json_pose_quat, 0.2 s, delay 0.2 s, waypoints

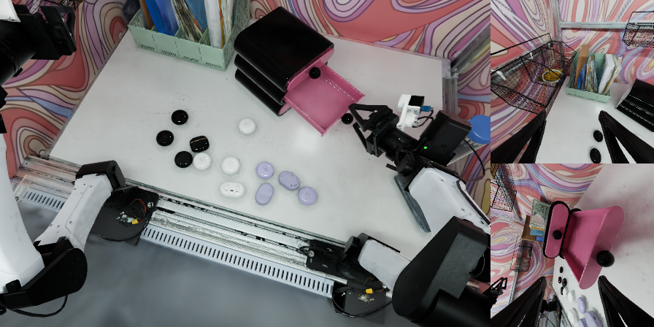R 316 -230 151, 62 71 -32, 5 -45 -89, 70. L 198 362 387, 93 23 -27, 24 -97 0, 71. Camera -96 -66 696, 38 10 -92, 28 -96 0
{"right": {"position": [0.316, -0.230, 0.151], "rotation": [0.503, -0.798, 0.154, -0.293], "gripper": 0.070}, "left": {"position": [0.198, 0.362, 0.387], "rotation": [0.072, -0.792, -0.099, -0.598], "gripper": 0.071}}

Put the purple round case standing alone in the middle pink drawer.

{"right": {"position": [0.272, -0.222, 0.141], "rotation": [0.415, -0.853, 0.079, -0.307], "gripper": 0.071}, "left": {"rotation": [0.074, -0.792, -0.099, -0.598], "gripper": 0.072}}
